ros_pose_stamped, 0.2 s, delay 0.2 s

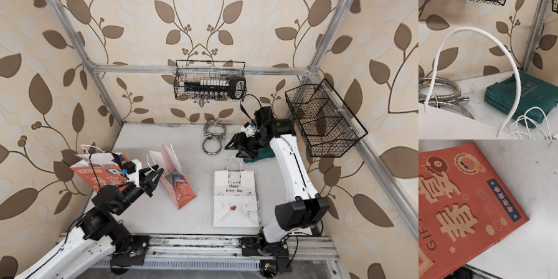R 299 -156 305, 16 64 -76, -12 -75 -65, 61. L 210 138 303, 79 -62 0, -61 -77 20, 27. Camera -118 -60 891, 63 0 -77, 1 -100 0
right_pose: {position: {x: 0.2985, y: -0.1565, z: 0.3046}, orientation: {x: -0.933, y: 0.084, z: -0.054, w: 0.345}}
right_gripper: {position: 0.0608}
left_pose: {position: {x: 0.2099, y: 0.1384, z: 0.3030}, orientation: {x: 0.686, y: -0.164, z: 0.644, w: 0.296}}
left_gripper: {position: 0.0270}

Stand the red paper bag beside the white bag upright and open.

right_pose: {position: {x: 0.2986, y: -0.1566, z: 0.3047}, orientation: {x: -0.933, y: 0.085, z: -0.054, w: 0.345}}
right_gripper: {position: 0.0611}
left_pose: {position: {x: 0.1964, y: 0.1491, z: 0.2991}, orientation: {x: 0.691, y: -0.165, z: 0.640, w: 0.293}}
left_gripper: {position: 0.0276}
